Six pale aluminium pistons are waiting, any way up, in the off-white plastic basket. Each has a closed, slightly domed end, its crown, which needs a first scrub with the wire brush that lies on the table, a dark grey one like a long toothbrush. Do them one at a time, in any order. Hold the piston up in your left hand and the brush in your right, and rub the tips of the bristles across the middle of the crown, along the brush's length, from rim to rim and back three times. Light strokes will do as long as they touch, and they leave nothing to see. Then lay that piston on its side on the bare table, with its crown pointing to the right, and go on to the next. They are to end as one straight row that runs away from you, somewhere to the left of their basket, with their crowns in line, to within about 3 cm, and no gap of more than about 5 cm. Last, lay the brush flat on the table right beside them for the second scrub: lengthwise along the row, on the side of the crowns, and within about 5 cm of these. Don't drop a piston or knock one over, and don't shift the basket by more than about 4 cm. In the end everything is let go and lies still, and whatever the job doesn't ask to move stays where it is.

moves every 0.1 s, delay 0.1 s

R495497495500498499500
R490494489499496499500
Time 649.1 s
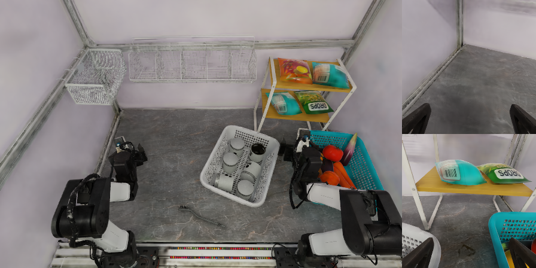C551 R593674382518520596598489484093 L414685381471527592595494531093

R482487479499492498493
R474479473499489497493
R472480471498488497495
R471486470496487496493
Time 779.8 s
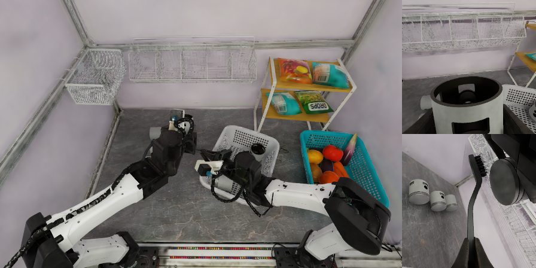C551 R497659357424510564529417547008 L481634370518519597598501481067

R549501499500509502493
R551501500500510502493
R542500500500509502493
R534500501500508502493
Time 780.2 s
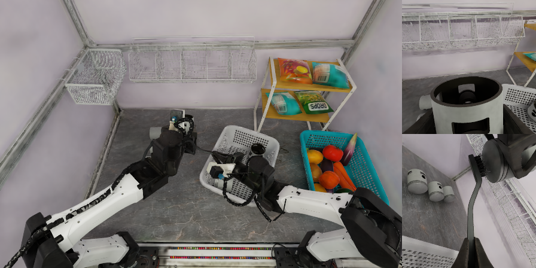C551 R509659355428509569532417545008 L481634370519519596598500481067

R516500502500505502493
R504500503499502502493
R487498504499500501493
R473497505499497501493
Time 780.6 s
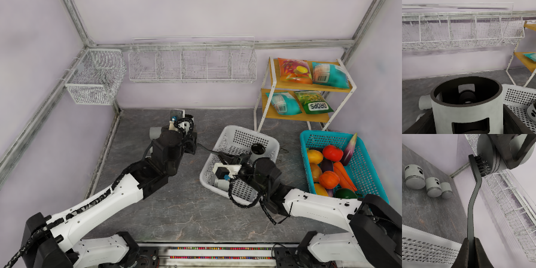C551 R513659355429509570533417544008 L481634370519519596598500481067

R463494506500496501493
R459492504500495502493
R468493503500496502493 L500498500
R477493503500497502493 L501498500
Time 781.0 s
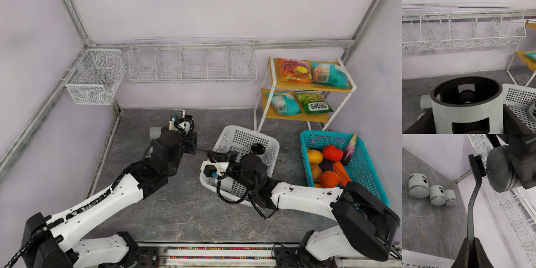C551 R501659357425510566529417547008 L481634370518519596598501481067

R496495502500500502493 L501498500
R508497501500502502493 L501498500
R524499500500505502493 L501498500
R537500499500507502493 L501498500
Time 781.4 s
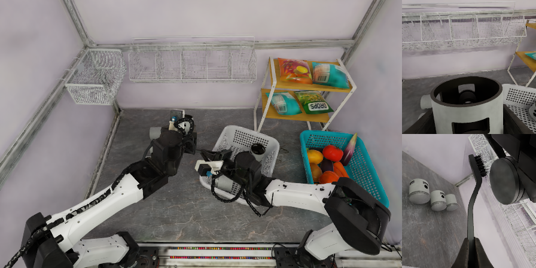C551 R497659357424510564529417547008 L481634370518519596598501481067

R548501498500509502493 L501498500
R551502499500510502493 L501498500
R542502500500509502493
R534501501500507502493
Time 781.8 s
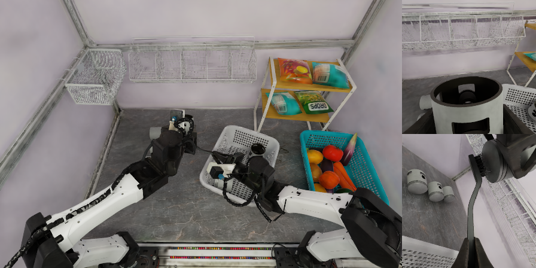C551 R509659355428509569532417545008 L481634370519519596598500481067

R522507498499505501493
R517512495498503500493
R519516492497503499493
R521518492497504498493
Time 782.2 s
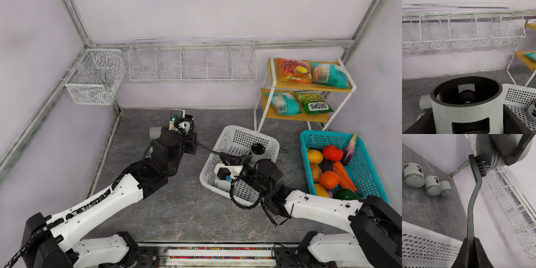C551 R515660354430509571534417544008 L481634370519519596598501481067

R522516493497504499493 L500498500
R521513496498504499493 L500498500
R520511498498505499493 L500498500
R518509499498504500493 L500498500
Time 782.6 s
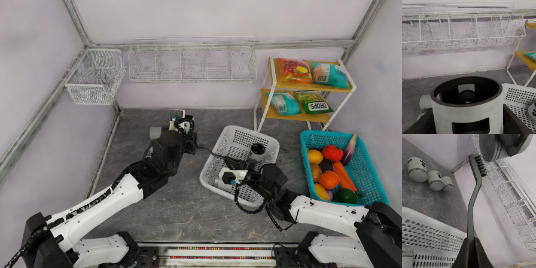C551 R519663352432510573534417544008 L481634370519519596598501481067

R517508498498504500493 L499498500
R517510499498504499493 L499498500
R516511498498504499493
R515512498498503499493
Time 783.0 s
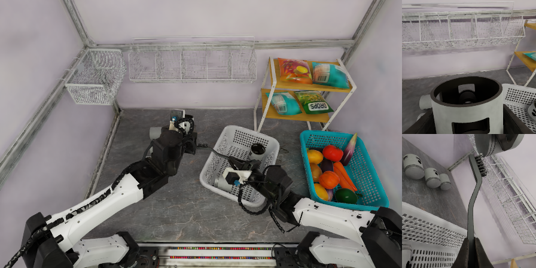C551 R523662352434509574536417542008 L481634370519519596598501481067

R512512498497503499493
R509511499497502499493
R507509499
R507509499498502499493
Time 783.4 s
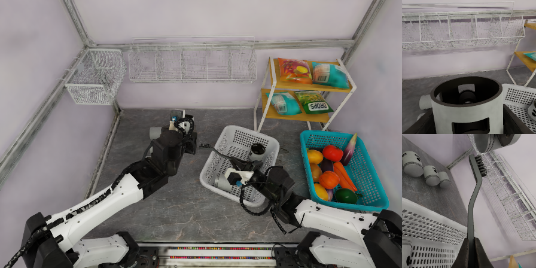C551 R524663352435509575537417542008 L481634370519519596598501481067

R507509499498502499493
R506509498498502499493
R506508499
R504505500
R503503500
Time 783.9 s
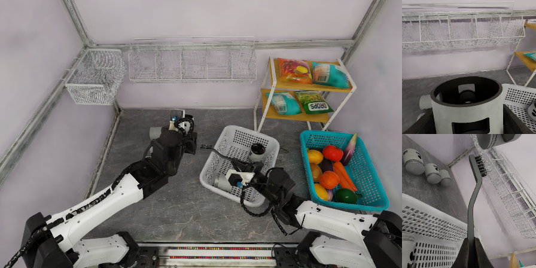C551 R525665351435510576537417542008 L481634370519519596598501481067

R501502500
R501502500
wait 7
R506502501 L498502499499498498490
R512503501 L496505497497496497490
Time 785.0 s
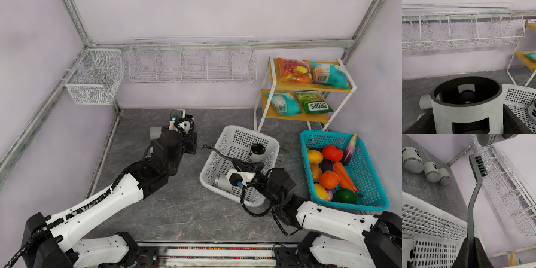C551 R526665352437510577537417542008 L481634370519519596598501481067

R523499507500501498493 L490512495494491495490
R529493510501501498493 L487519492492488494490
R524491508501500497493 L488519492492489494490
R521490509501499496493 L486521492491488494490
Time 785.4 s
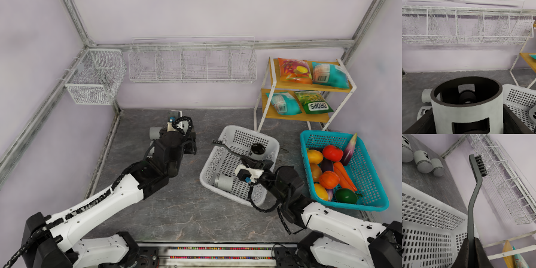C551 R536664355442510581540417539008 L479636369512522597599495488067

R520488512501498494493 L484523491490486494490
R523483518502499494493 L483524491490485494490
R524475520504500494493 L483526490489485494490
R523474519505499494493 L482529490488484494490
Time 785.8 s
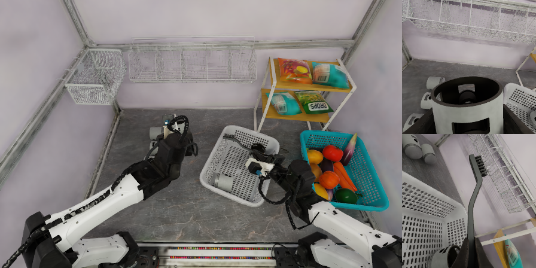C551 R547662361447513584540416538008 L475640367503528596599487501067

R523475518504499494493 L483532490487484495490
R524476519504499493493 L483534490487484496490
R523477520503499493493 L482536489486484497490
R523479520502499493493 L481535488487484497490
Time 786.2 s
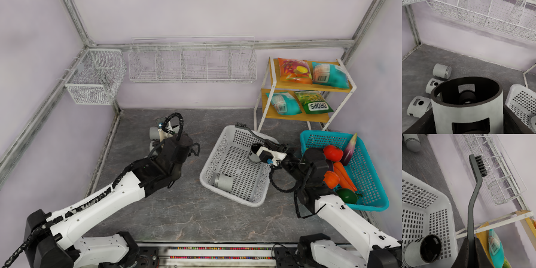C551 R558655367452512587538414533008 L471645365493537593596478516067

R524481521502500493493 L479535487486482497490
R525480521502500493493 L477536486486481497490
R519483518502499494493 L478534487486483498490
R514485514502498495493 L474537485485481498490
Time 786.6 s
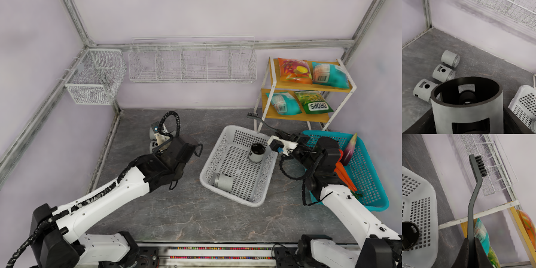C551 R569650374458513590536411530008 L467651363484547587591472531067

R509488511502497495493 L472539483484480497490
R504491507501497496493 L469541481482478496490
R499492504501497497493 L468544479480477495490
R496494501501497498493 L469545477479477494490
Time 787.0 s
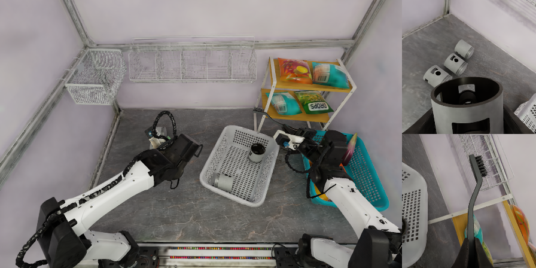C551 R573648377459514590534410529008 L462658361474557578581468550067

R496494501501497498493 L469545476478477494490
R496493501502497498493 L470546474478478494490
R495493502502497498493 L470545472478478494490
R496494502502497498493 L471544471477478494490
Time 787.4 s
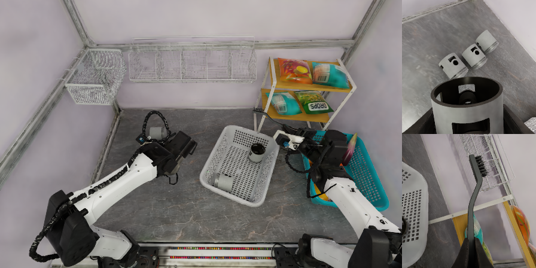C551 R573647377459514590533410529008 L455667359466570563563468570067

R497496501 L471544470476478494490
L472544469475479494490
L473543467476479493490
L474541466476480493490
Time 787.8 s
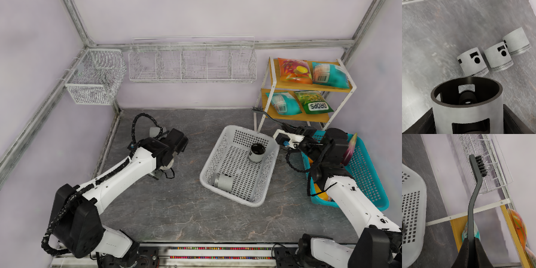C551 R572646378457513589531409528008 L448677356464581545543472586067

L476540465476482494490
L480537465476485496490
L483535464477488498490
L484532463478490498490
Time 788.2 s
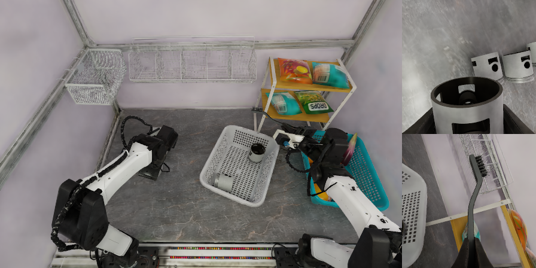C551 R572646378457513589531409529008 L443683355466589531524476594067

L484529463479491499490
L484528463479492500490
L486528464479493501490
L488526464479495502490
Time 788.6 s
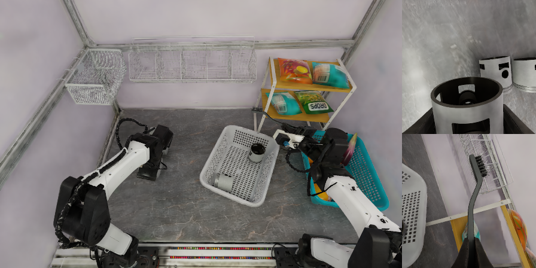C551 R572646378457513589531409529008 L441686354469592525515479597067

L488525463479495501490
L487525463480495501490
L487524463480495501490
L489522464481496502490
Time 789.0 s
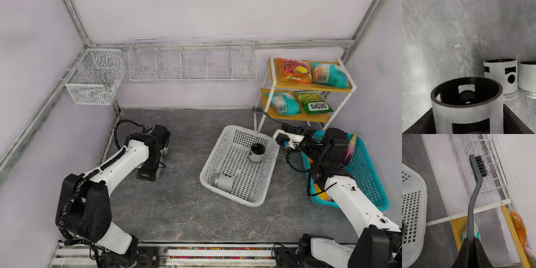C551 R572646378457513589531409529008 L440688353471593521511482598067

L491520465482497502490
L492519465482498503490
L492518465482498503490
L491518465482498503490
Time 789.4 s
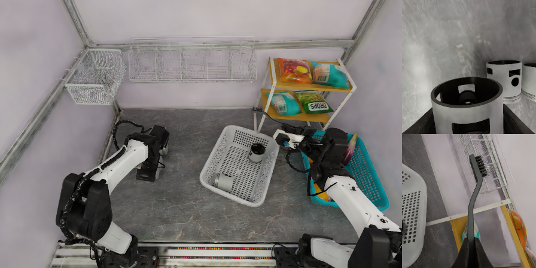C551 R572646378457513589531409529008 L439689352471594518509484598067

L492515469484499503490
L493508475488499503490
L495502483492500502490
L497500489495500502490
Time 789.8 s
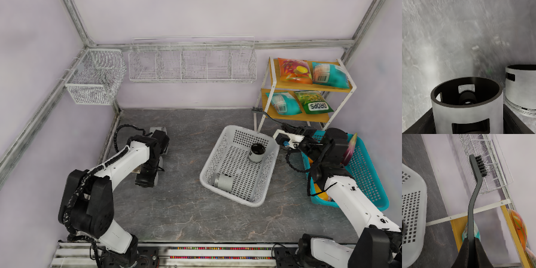C551 R572646378457513589531409529008 L438693347469595508508494599067

L498500493497500501490
L499500496
L499500498
hold
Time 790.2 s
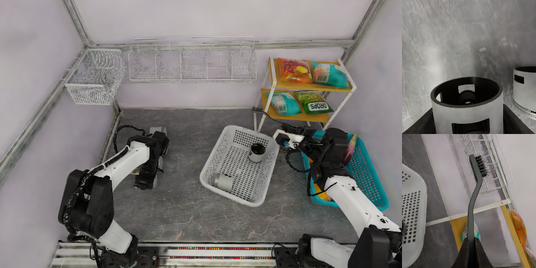C551 R572646378457513589531409529008 L437693344468595505508498600067

hold
L500504503
L500509506
L500517512
L500522517
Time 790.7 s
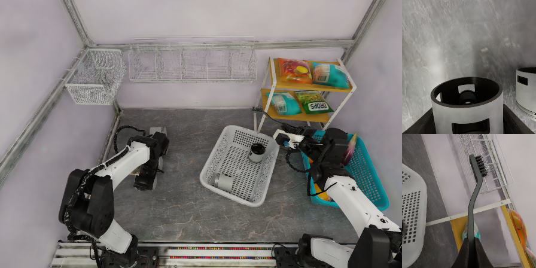C551 R572646378457513589531409529008 L437695344468595503508499600067

L501519518
L501516518503501499490
L501513517503502499490
L501513515503502499490
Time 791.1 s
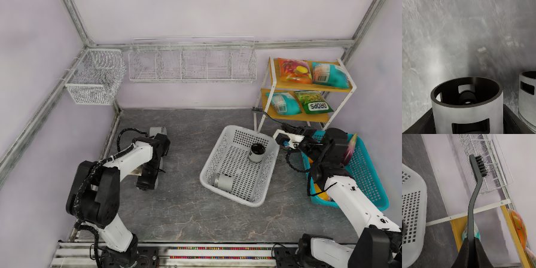C551 R572646378457513589531409529008 L437701347468595502507500600067

L501511514503502500490
L502510512503502500490
L501510510
L500510509
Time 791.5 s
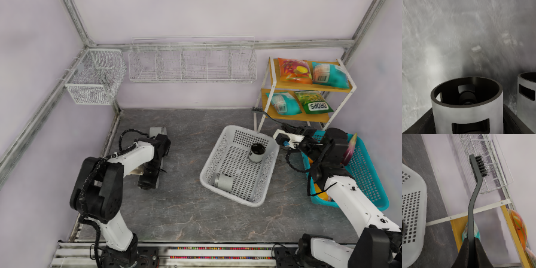C551 R572646378457513589531409529008 L437704349468595502507500600067

L500509508
L500507509
L500505508
L499503507
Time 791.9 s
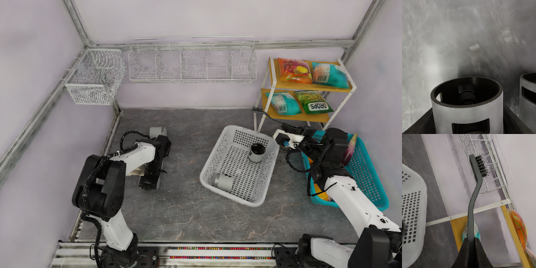C551 R572646378457513589531409529008 L437707350468595503507500600067

L499502506
L499501505
L499501505
L499501505
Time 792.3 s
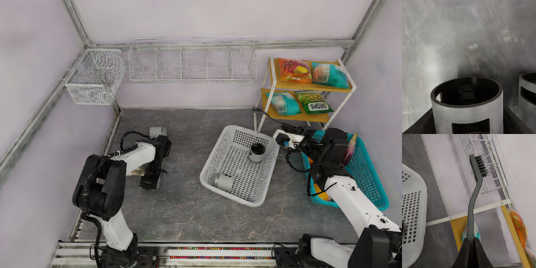C551 R572646378457513589531409529008 L437707350468595503507499600067

L499501504
L499501503
L499500502
L498500501
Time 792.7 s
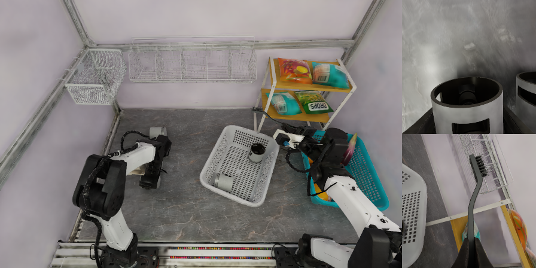C551 R572646378457513589531409529008 L437707351469595504508498600067

hold
hold
hold
hold
